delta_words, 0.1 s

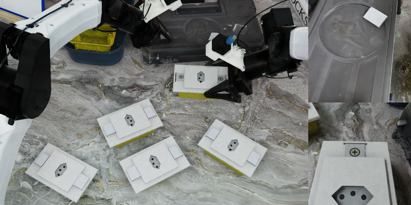R 135 687 501, -83 56 7, 9 1 100, 77. L 30 662 616, 73 66 19, 26 -2 -96, 26. Camera 746, 1 84 54, 100 -1 0

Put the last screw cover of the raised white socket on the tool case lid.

R left 2 down 11 near 9 tipnear 1 ccw 1 close 40 L left 5 down 6 away 9 tipaway 1 ccw 1 close 26
